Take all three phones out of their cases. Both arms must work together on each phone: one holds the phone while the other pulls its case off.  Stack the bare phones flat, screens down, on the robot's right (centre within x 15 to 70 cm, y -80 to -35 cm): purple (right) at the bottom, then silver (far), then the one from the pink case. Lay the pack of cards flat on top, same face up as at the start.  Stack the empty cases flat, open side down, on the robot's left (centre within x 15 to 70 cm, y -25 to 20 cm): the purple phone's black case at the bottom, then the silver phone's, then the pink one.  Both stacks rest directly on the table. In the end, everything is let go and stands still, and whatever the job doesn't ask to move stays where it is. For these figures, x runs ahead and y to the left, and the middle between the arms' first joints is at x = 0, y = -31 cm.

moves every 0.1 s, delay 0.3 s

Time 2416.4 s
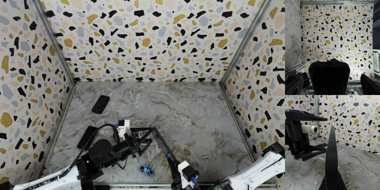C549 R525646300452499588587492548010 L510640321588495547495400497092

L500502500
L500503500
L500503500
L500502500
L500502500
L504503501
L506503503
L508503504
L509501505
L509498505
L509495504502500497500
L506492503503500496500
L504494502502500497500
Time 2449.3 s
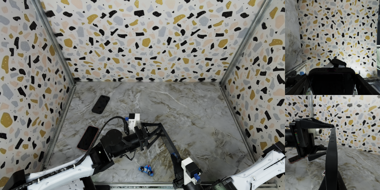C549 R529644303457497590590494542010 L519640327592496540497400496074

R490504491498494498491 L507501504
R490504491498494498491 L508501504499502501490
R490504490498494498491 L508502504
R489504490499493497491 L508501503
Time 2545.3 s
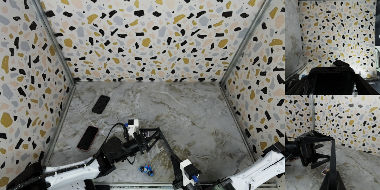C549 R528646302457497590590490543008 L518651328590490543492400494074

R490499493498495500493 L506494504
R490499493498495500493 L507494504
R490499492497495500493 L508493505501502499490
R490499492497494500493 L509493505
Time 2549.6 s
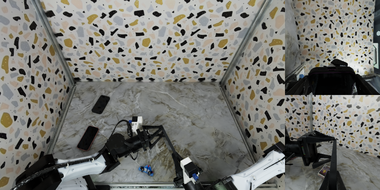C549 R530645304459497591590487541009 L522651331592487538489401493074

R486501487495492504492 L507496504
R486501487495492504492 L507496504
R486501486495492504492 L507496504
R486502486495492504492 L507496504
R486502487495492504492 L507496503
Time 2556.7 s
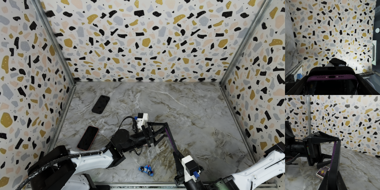C549 R531645306461497592591487539011 L527650333594485532486401494074

R481502481495490504490 L507491503501498500490
R481502481495490504490 L505492503
R481502481495490504490 L504492502
R481502481495490504490 L502493502501497501490
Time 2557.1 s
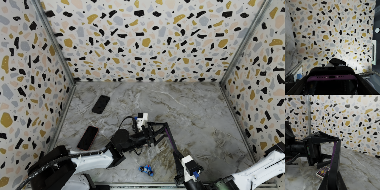C549 R531645306461497592591487539011 L527650333594484532486401494074

R481502481495490504490 L501494501501497501490
R481502481495490504490 L500495501501496501490
R482502482496491503490 L499495500501496501490
R482502482496491503490 L499495501501496500490
R482503482496491502490 L500495501501496500490
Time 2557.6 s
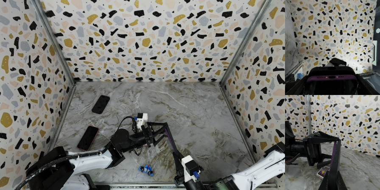C549 R531644306460497592591488539011 L527650333594486532487401494074

R483503483496491502490 L501495501501497499490
R483503483496491502490 L501495502501497499490
R483503483496491502490 L501495502502497499490
R483503483496491502490 L501495502502497499490
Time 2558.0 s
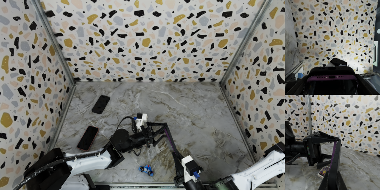C549 R530644305460497592591489539011 L526650333594487533488401495074

R483503483496491502490 L501495502502497499490
R483503483496491502490 L501495502502497499490
R483503483496491502490 L501495502502497499490
R483502483496491502490 L501495502502497499490
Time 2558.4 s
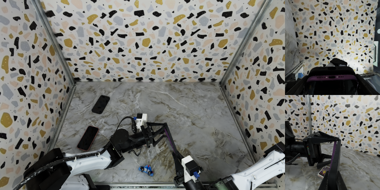C549 R530644305460497592591489539011 L526650333594487533488401495074

R483502483496491502490 L501495502502497499490
R483502483496491502490 L501495502502497499490
R483502483496491502490 L501495502502497499490
R483502483496491502490 L499495501501496499490
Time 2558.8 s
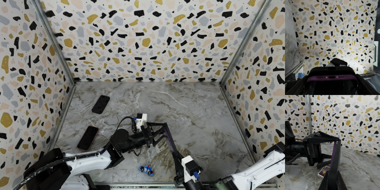C549 R530645305460497592591490539011 L526650333594487533488401495074

R483502483496491502490 L498496500501496499490
R483502483496491502490 L496497499501495500490
R484502484496491501490 L495497499501495500490
R485502485496491501490 L495498499501495500490
R486502486497492501490 L495499499501495500490
R486502486497492501490 L494499499501495500490
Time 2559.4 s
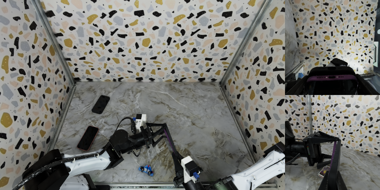C549 R530645305459497591591490540011 L525650332593487534488401495074

R487502487497493501490 L493500499501495501490
R487502488497493501490 L495499500501496501490
R488502489497493501490 L496499501501497500490
R489502490497493500490 L498499502502497500490
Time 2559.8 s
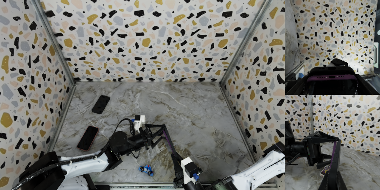C549 R529645304458497591590490541011 L524650331593488535489401495074

R489503490498494500490 L498499502502497500490
R488504489498493499490 L498499502502497500490
R489504490498493500490 L498500502502497500490
R489504490497493500490 L498500502502497500490
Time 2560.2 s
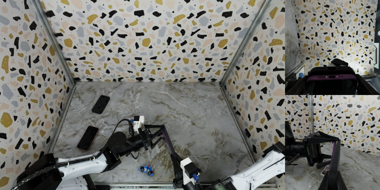C549 R529645303458497591590491542011 L523650331593488536489401495074

R489505490497493500490 L499501503501497500490
R489506490497493500490 L499501503501497500490
R489506490497493500490 L499501503501497500490
R489506490497493500490 L499501503501497501490
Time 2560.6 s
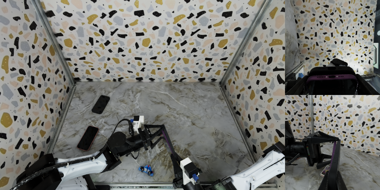C549 R528644303458497591590490542011 L523650331592488536489401495074

R489506490497493500490 L499501503501497501490
R489506490497493500490 L499501502501497501490
R489506490497493500507 L499501503501497501490
R489506490497493500500 L499501503501497501490
R489506490497493500500 L499501503501497501490
R489506490497493500500 L499501502501497500490
R489506490497493500500 L499501502501497500490
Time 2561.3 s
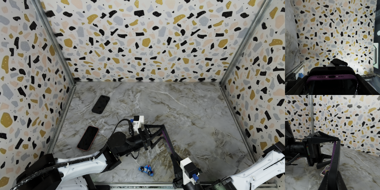C549 R528644303458497591590490542012 L523650331592488536489401495074

R489506490497493500500 L499501503501497500490
R489505490497493500500 L499501503502497500490
R489506490498493500500 L499501503502497500490
R489505490498493500500 L499501503502497500490
R489506490498493500500 L499501502502497500490
R489506490498493500500 L499501503501497501490
R489506490497493500500 L499502503501497501490
R490506490498493500500 L499501503501497501490
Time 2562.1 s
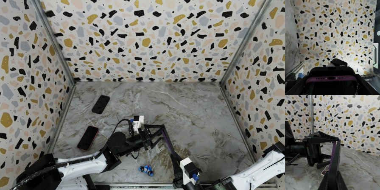C549 R528644303458497591590490542012 L523650331592488536489401495074

R490506490498493500500 L499501503501497501490
R490506490498493500500 L499501503501497501490
R490506490498493500500 L499501503502497501490
R490506490498493500500 L499501503502497501490
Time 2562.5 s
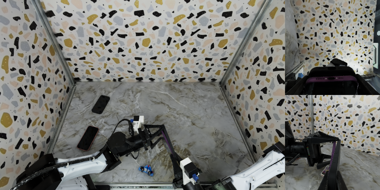C549 R528644303458497591590491542012 L523650330592488536489401495074

R490506490498493500500 L499501503502497501490
R490506490498493500500 L499502503501497501490
R490506490498493500500 L499501503501497501490
R490506490498493500500 L497502502501497501490
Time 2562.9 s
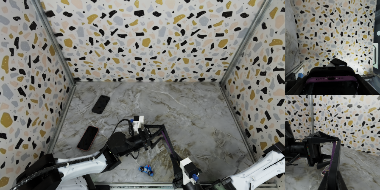C549 R528644303458497591590491542012 L523650330592488536489401495074

R490506490498493500500 L496503501501496501490
R490506490498493500500 L494503500501496502490
R490506490498493500500 L493504499501495502490
R491506491498493500500 L492505499501495502490
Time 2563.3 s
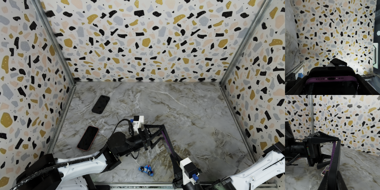C549 R528644303458497591590491542012 L523650330592487536489401495074

R492506492498494499500 L492505499501495502490
R493505494498495499500 L494504501501496502490
R494504496499496499500 L496503501501497502490
R495503497499497499500 L497502502502497501490
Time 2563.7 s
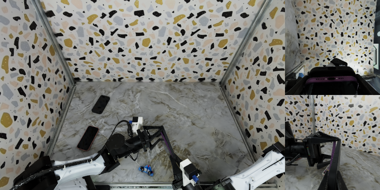C549 R528644302456497590590492543012 L522650329592488538489401495074

R495502497499497498500 L497501502502497501490
R495502497499497498500 L497501502502497501490
R496501497499497498500 L497500503502497500490
R496501497500497498500 L497499503502497500490
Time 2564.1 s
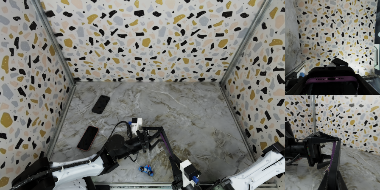C549 R527645301456497590590493544012 L521651329592489538490401496074

R495499497500497497500 L497498503502497500490
R495499498500497497500 L497498503502497500490
R496499498500497497500 L497497502502497499490
R496499498500497497500 L498498502502497499490
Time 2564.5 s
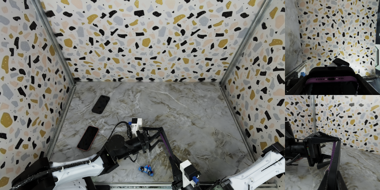C549 R527646301456497590590494544012 L521651329592490538491400496074

R496499498500497497500 L498498503502497499490
R496499498500497497500 L497497504502497499490
R496499498500497497514 L497498504502497500490
R496499498500497497505 L497497503502497499490
R496499499500498497500 L497497503502497499490
R499499503501500496495 L497498505502497500490
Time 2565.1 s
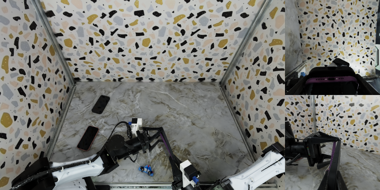C549 R527646301455497589589494545014 L521651328592490538491400496074

R499499503501500496500 L497499505502497500490
R499500503501500496500 L497499505501497500490
R500500503501500497500 L497500504501497500490
R501500502 L498501503
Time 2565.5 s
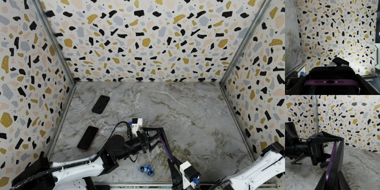C549 R526645300453498588588495547018 L522651328592489537491401495074

L498502502
L498502502
L499501502
R502500501 L499502502
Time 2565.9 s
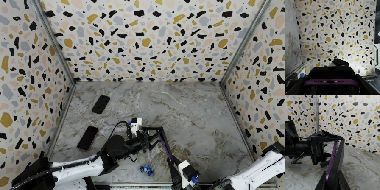C549 R526645300452499588588492548018 L521650329592489539490401493074

R502500501 L499502502
R502500501 L499502502
R502500501 L500501501
R502500501
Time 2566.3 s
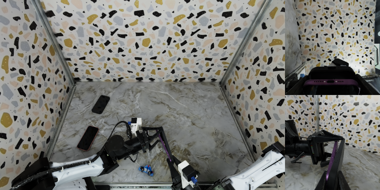C549 R526645300452499587587491548018 L521650329591488539490401493074

R502500501
hold
hold
hold
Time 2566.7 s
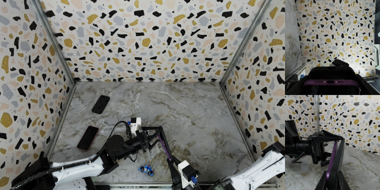C549 R525645300451499587587491548018 L521651329591489540491401493074

R502501501499501503500 L501501499498501503490
R502500501498501505500 L501501499497501506490
R502500501497501507500 L501501498496501508490
R503499502497501509500 L503497497496502509490
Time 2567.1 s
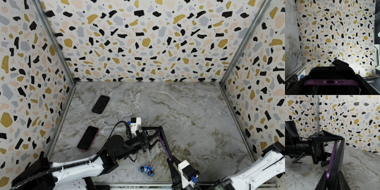C549 R525645300451499587587492548018 L521651329591489540491401493074

R504500502496501509500 L505493495496503509490
R504499502496501510500 L505493495496503509490
R503499502497501509500 L504493495496503509490
R503500501497501509500 L504494495496503509490
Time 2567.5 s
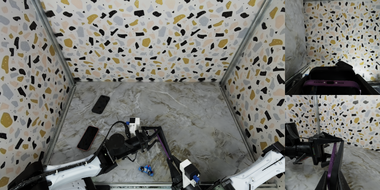C549 R526645300451499587587500549018 L519653330590498543499400497074

R503500501497501508500 L504494495496503509490
R503499501497500508500 L504493495496503508490
R503499501497500508500 L503492494496502508490
R502499501497500509500 L503493494496502508490
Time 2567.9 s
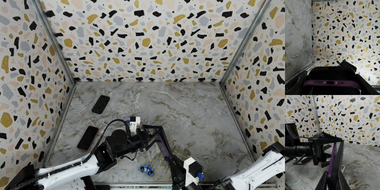C549 R527644301452498588587512548018 L520653330590509543509400502074

R502500501497500508500 L503493493496503508490
R501499500497500508500 L503492493496503508490
R501499500497500508500 L503492493496503508490
R501499500497500508500 L504492493496503508490
